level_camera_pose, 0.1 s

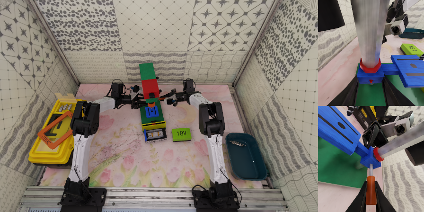R 17 797 662, -95 29 14, -14 -77 62, 17. L -88 796 645, 95 26 16, 16 0 -99, 48. Camera 883, 0 80 60, 100 0 0
R504699415405529514486423562017 L478699411595526516516500401048

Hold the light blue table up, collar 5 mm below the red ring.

R499699412404525509486424564010 L478699411595526516516500401042
